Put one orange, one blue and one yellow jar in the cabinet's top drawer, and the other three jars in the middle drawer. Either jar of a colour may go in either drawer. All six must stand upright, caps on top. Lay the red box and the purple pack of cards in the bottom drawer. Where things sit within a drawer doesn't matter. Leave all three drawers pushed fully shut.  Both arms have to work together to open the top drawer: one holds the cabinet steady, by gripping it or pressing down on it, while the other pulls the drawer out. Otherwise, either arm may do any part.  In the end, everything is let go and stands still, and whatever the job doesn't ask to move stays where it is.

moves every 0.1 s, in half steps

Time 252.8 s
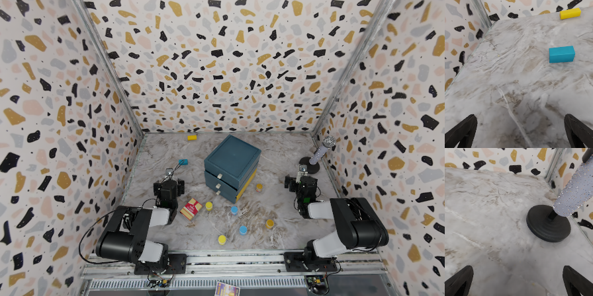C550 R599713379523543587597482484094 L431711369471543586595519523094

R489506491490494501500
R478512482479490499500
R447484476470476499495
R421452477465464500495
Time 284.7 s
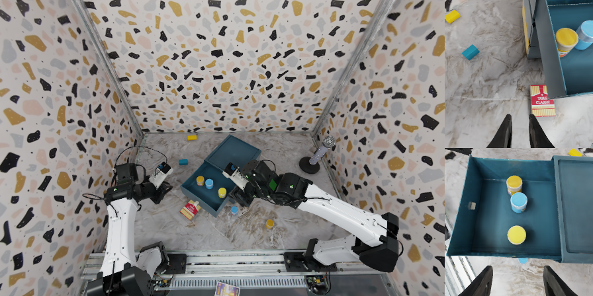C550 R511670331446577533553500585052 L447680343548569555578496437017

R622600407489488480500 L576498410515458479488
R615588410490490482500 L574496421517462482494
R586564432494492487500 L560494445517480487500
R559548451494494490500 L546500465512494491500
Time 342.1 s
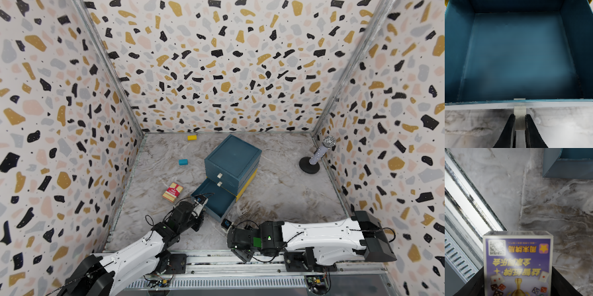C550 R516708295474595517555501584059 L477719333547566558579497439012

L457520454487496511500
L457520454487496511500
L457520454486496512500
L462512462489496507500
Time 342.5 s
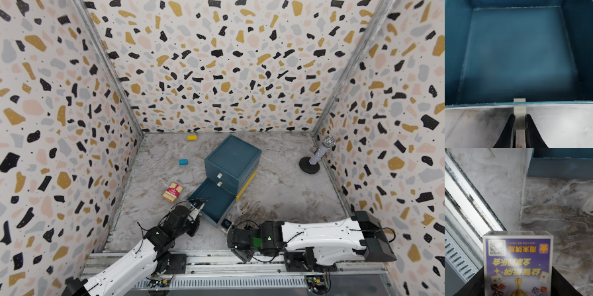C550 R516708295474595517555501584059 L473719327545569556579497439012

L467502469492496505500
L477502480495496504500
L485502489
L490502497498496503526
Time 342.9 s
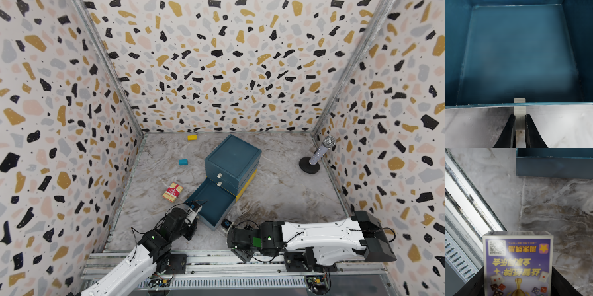C550 R516708295474595517555501584059 L470719325545570555579497439017

L490500497499496502526
L492500498499496502516
L492500498
R490500508500498500500 L489494480495504504500
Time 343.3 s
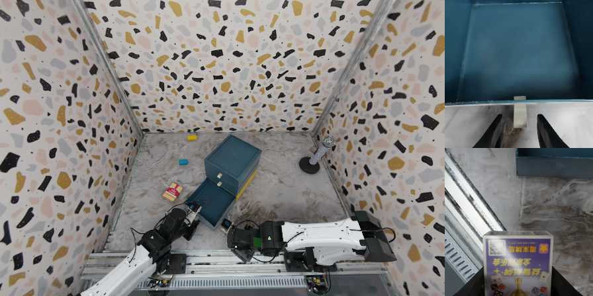C550 R516708295474595517555500584059 L470720324545571555579497439037

R480498518500494500500 L485486463491512507500
R453498552500492500500 L475438488495514504513
R427496577499490502500 L465404512498516503513
R401494604499492502500 L444410572502508504518
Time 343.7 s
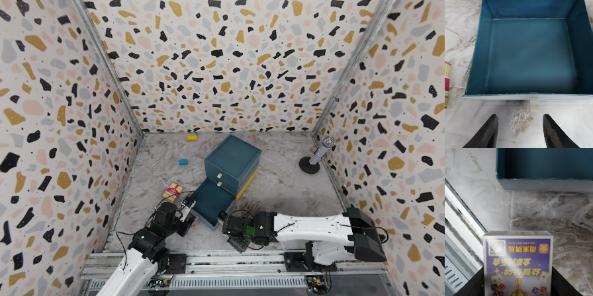C550 R512709305476596517556499583059 L463706327542570558582499443052

R390492616500492504500 L438438610504508505512
R388492620498494503500 L427492631498506508517
R391496622498494503500 L426504646501504505511
R399498612497494501500 L426512646507502504517
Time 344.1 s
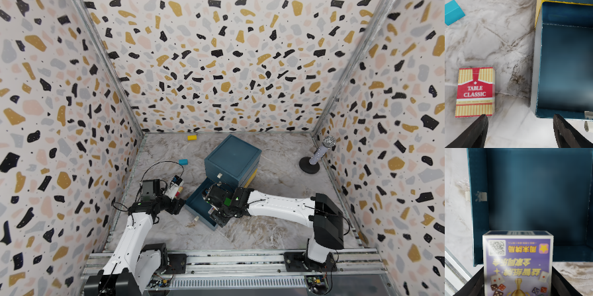C550 R495708327474595518559500581059 L448706346535578552586495450073

R410504605498496499500 L421518642511498504512
R434506573 L441522600511498502511
R455508545497496498500 L461520566507500500505
R480508514495496497500 L487508534507504500500
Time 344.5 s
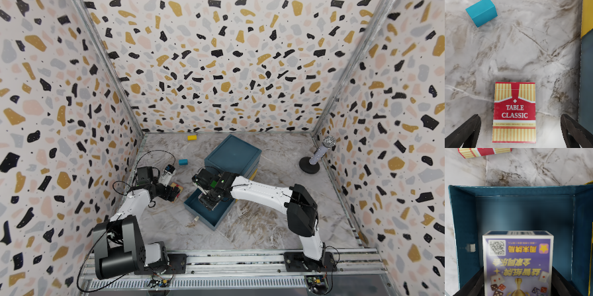C550 R484707341474594520560500580059 L438712361531579553589496454086

R488508500495496497500 L499500518506506497500
R491510495495496497500 L504496509506506497500
R490510497497496498500 L506498506504506498500
R490512497 L504498505504504498500
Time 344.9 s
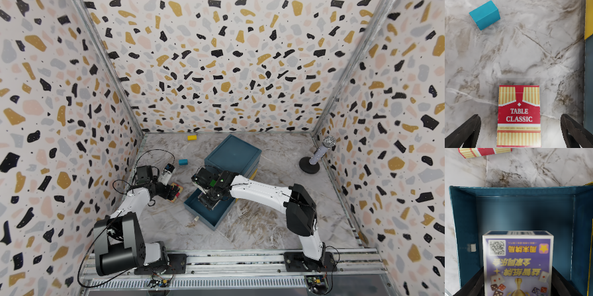C550 R484707340474595519559500580059 L437712362531579554589497454086

R489512498 L504498505504504498500
R490510497 L505500503
R492506498 L503502502
R495500497
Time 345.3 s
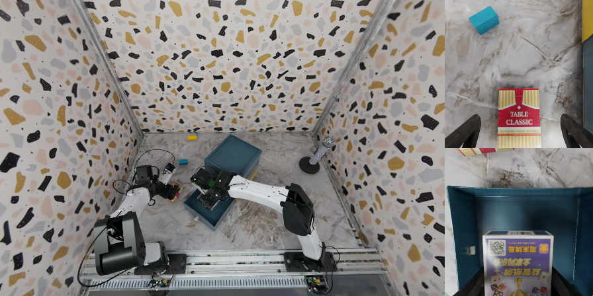C550 R483708340475595518558500581059 L438711363532577555588497452086

R498498496
hold
hold
L499502497
L500502496
L499502497
L502502497
L502502497
L502502497
L500502496
L502502497
L502502497
L499502497
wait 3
R496512502501500503490
R490524506503500506490
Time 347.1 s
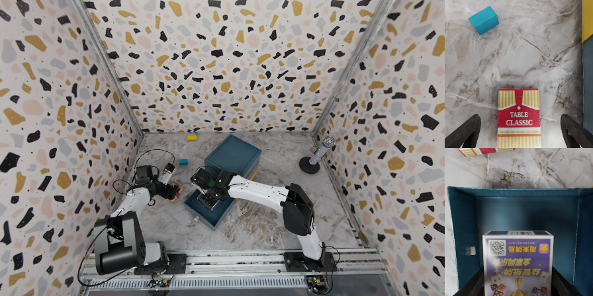C550 R483709340475595518558500581059 L438711363533577555588497452086

R490556506503500506490 L499510506502500501500
R487580506503500506490 L495520516506500501500
R488582505 L494540518
R488578505501500505490 L496556519
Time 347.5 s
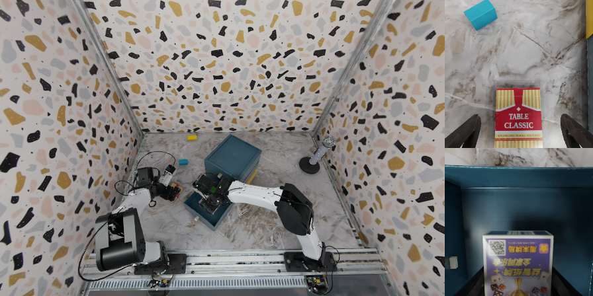C550 R484721340475595518558500581059 L438716363533578554588496452086

R491564504501500503490 L495552516
R492552505 L495540516506500501500
R491532504 L495528520508500502500
R492520505 L494524522508500502500
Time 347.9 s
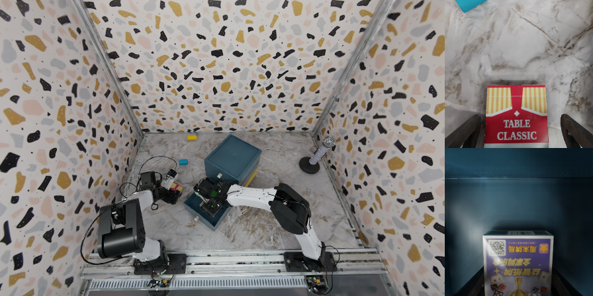C550 R484727340474595518558500581059 L438724362533578553588495452086

R492512505500500500514 L495528513506500501500
R494510503500500500510 L498528508
R497512501498500499507 L498516508504500500460
R497512501 L496506511504500500460
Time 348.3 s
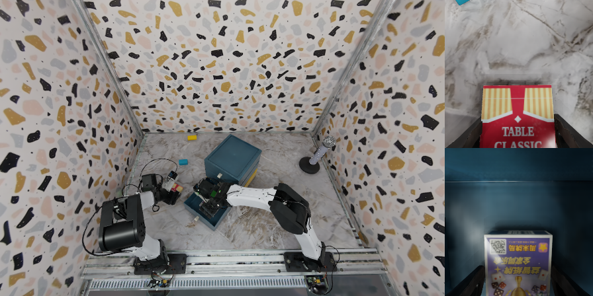C550 R484728340474595518558501581069 L438727363533578554588496452067

R504494498498500496500 L497506505502500501460
R511472493495500492500 L497506505500500500460
R510424494499500495500 L499486495494498499460
R506382497501500498500 L499468486488496497460
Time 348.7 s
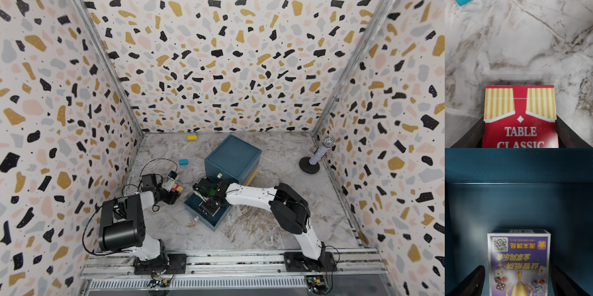C550 R483724340475595517558501581069 L438727363533578553588496452065

R537372477507496509505 L524422484488494497490
R572372456512492519505 L547380488491494499490
R621398428513488521510 L585366494503496502490
R635420420515486523507 L607378491506496501490
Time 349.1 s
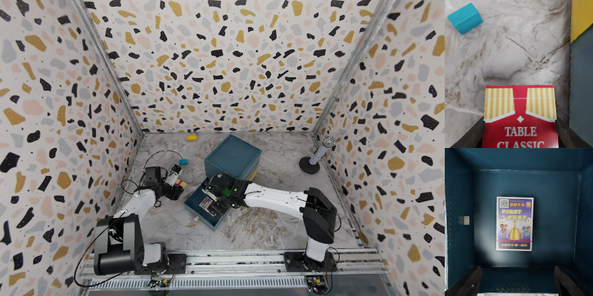C550 R497709333469593520556501583078 L448711361533578553587496451065

R634450421516484524511 L626430463503494499490
R629466423517484526508 L632464450500492500490
R621492432515484525510 L633480444503494499490
R616508441515486525506 L629490442504496498490
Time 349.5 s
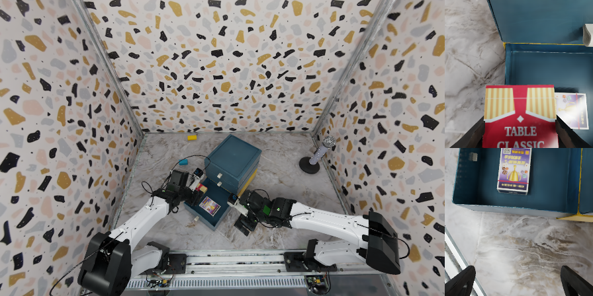C550 R521706319458588523550501587091 L473706350537579548582496442065

R582514463512490519505 L597492457505498499490
R558514481509494512500 L570486476508502498490
R521504496507496509500 L532480505509496496490
R507500500503498506500 L513478517511492497490
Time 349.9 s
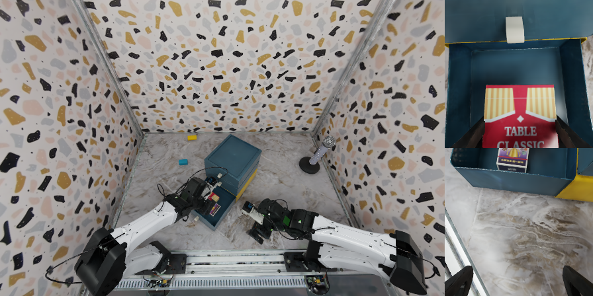C550 R530709315454585525547500588094 L484708343539581544578496438065

R500496500503498506500 L506478522512492495490
R499494502503498506500 L507476523512494495490
R501496503 L508476521512496495490
L509476519510496494490
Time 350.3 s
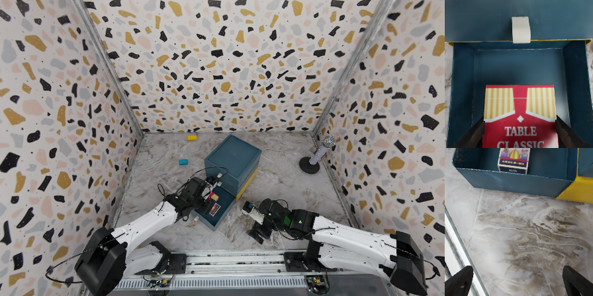C550 R530709315452584525547500588094 L484707343538580546580497440065

L509478519510496494490
L510480515508498495490
L507482511506500497490
L505486508
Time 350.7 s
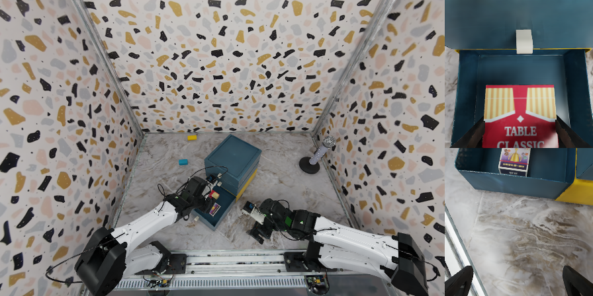C550 R530708316451583525546500589094 L485706345539578549580497441065

L504490505
L502494501
hold
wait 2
L508512498502498497490
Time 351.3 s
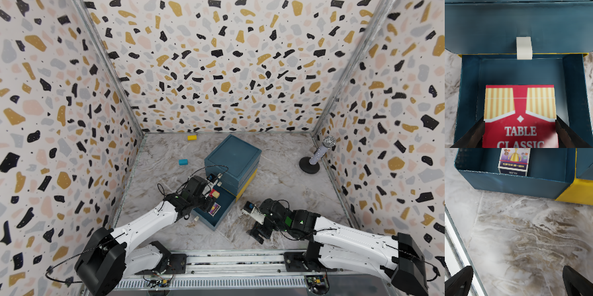C550 R530708316451583525546500589094 L485705346539578549580497441065

L517526494505498496490
L516542493
L505560491
L494568494496496502490
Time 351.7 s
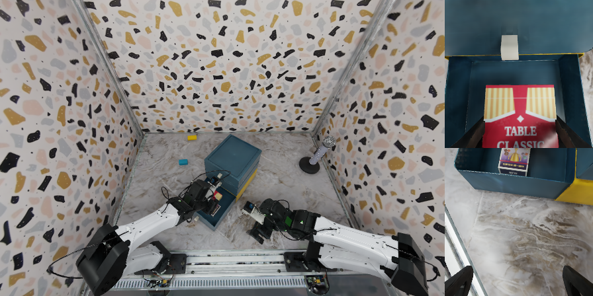C550 R530708316451583525546500589094 L488709345541576551580497440065

L493566496
L493554496
L494544494497498501490
L496534495
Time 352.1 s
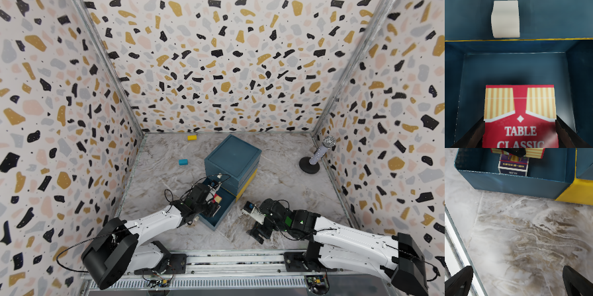C550 R530708316451583525546500589094 L488715345540576551580497440065

L496532495
L492536490
L488540488494500506490
L488536488492500505490
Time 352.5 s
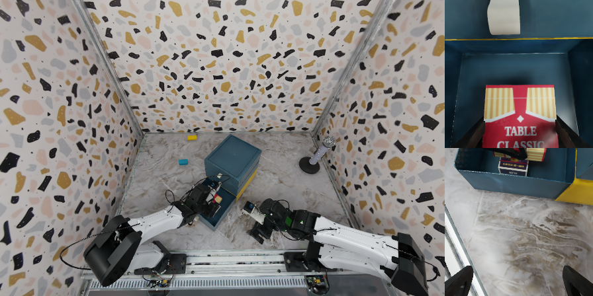C550 R530708316451583525546500589094 L488717345541576551580497440065

L488530488495500504490
L488526488495500504514
L489524487495500504511
L488524488495498504510
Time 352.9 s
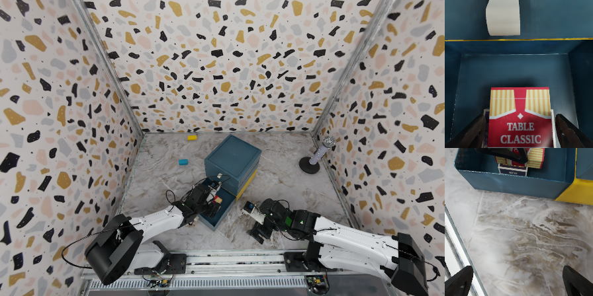C550 R530708316451583525546500589094 L488717346541575552580497440075

L488528486492498505500
L482516475488502509500
L481498470484504511500
L483454458487518506494
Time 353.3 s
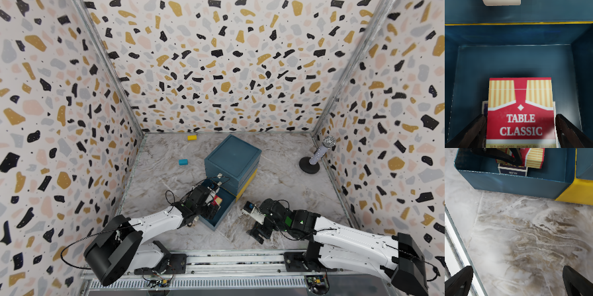C550 R530708316451583525546500589094 L487718343539578549580497440074

L490408450494530499494
L465398417510556478474
L436416384522578467477
L411468376536580466466
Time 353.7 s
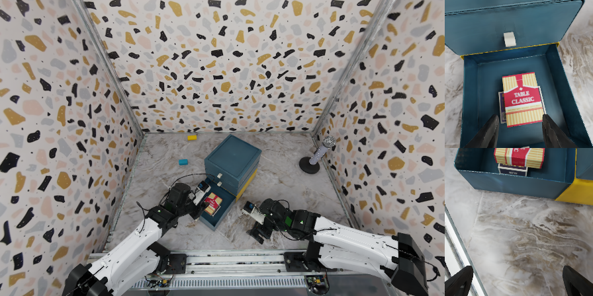C550 R530708316451583525546500589094 L478699337557563552568499427043

L421502377546582469478
L444556407538568476472
L458584429533556475483
L483582441513538473488
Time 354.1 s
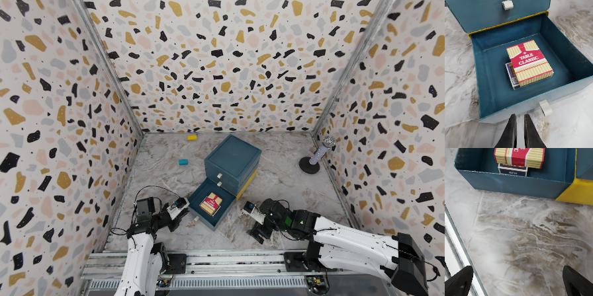C550 R530708316451583525546500589094 L462709329570553548555504417009

L494568455496520472500
L507528469501512479500
L515496483510512487500
L515482490512508491500
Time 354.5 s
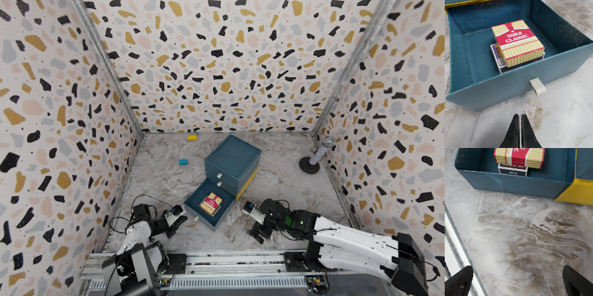C550 R530708316451583525546500589094 L460717325575551542550498414005

L515484490505506487500
L515486490501504487500
L516486489499502486500
L512488491498500487500
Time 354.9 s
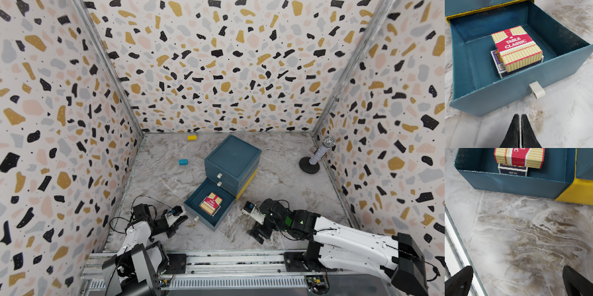C550 R530708316451583525546500589094 L461716325577548543549501413005

L511494490496500491500
L507496492494500494500
L503498495
hold
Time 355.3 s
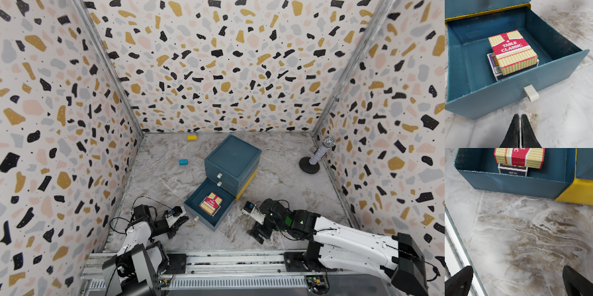C550 R530708316451583525546500589094 L462715324578546542548498413005

hold
hold
hold
hold
L500500516498496499500
